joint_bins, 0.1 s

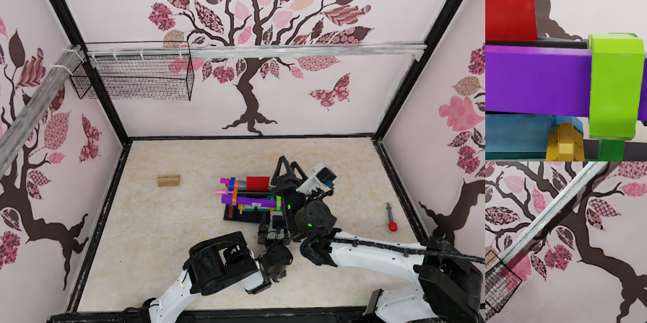R joints 53 82 44 57 50 30, 331 -69 328, 98 4 20, 17 -71 -68, 47. L joints -68 129 51 76 -65 -2, 305 -44 88, 100 -5 -1, -5 -100 -2, 47. Camera -126 64 894, 64 -1 -77, -3 -100 0

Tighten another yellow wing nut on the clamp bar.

128 128 128 128 128 128 133 130 130 130 130 130 130 132
